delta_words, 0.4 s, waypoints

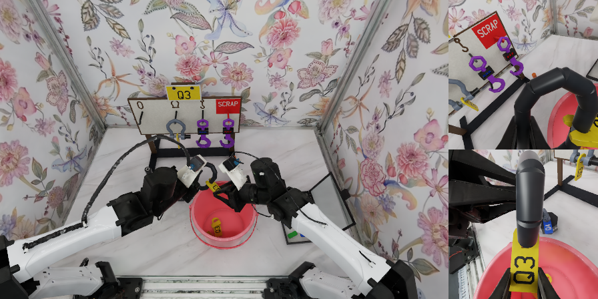R -9 634 359, -82 48 31, 50 32 81, 26. L -79 602 414, 49 34 80, 73 33 -59, 14. Camera 880, 1 77 64, 100 -1 0

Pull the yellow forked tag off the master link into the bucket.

R right 1 up 3 away 3 tipnear 1 tipright 1 close 26 L right 0 tipaway 0 close 14
